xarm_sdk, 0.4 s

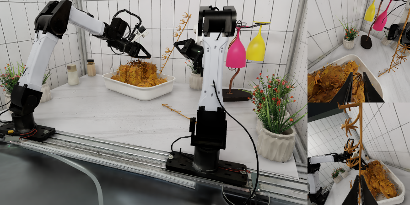R 462 -103 251, 40 89 20, 83 -26 -49, 3. L 512 49 186, 35 -84 -42, -86 -46 21, 20. Camera -503 -342 385, 87 31 -37, 34 -94 -1
right.set_servo_cartesian([462.1, -103.3, 251.1, -68.0, -58.0, -43.0])
right.set_gripper_position(30)
left.set_servo_cartesian([511.6, 49.5, 186.5, 153.3, -61.6, -37.7])
left.set_gripper_position(184)

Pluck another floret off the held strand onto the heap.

right.set_gripper_position(0)
left.set_servo_cartesian([564.7, 104.6, 181.0, 159.2, -63.4, -37.5])
left.set_gripper_position(0)
